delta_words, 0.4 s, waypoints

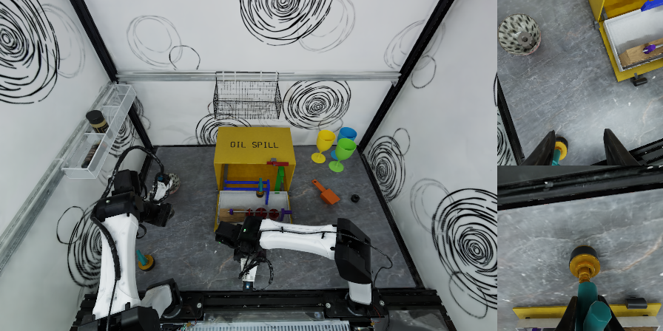R 15 812 253, 1 100 7, -100 0 8, 21. L -269 670 355, 15 88 44, 95 0 -32, 47. Camera 901, 1 77 64, 100 -1 0

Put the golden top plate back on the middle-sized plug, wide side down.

R right 2 down 1 tipright 1 close 12 L right 0 cw 1 close 1
